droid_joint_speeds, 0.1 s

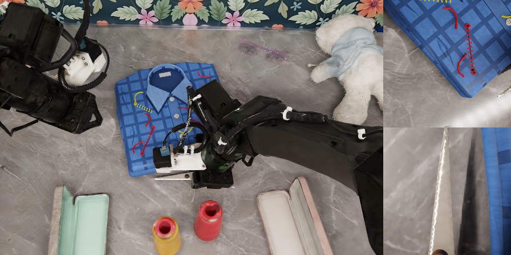R joints 38 111 75 -38 -18 -57, 294 -18 33, -1 38 -92, 99 10 3, 32. L joints -15 90 80 -57 14 6, 340 169 179, 29 -32 -90, -44 -88 18, 21. Camera 1 -3 702, 52 -1 -85, 0 -100 1

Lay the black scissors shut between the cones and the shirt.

[-0.01, 0.05, -0.05, 0.02, -0.01, -0.02, 1.00, 0.01, 0.02, 0.01, -0.01, 0.00, 0.01, 0.79]
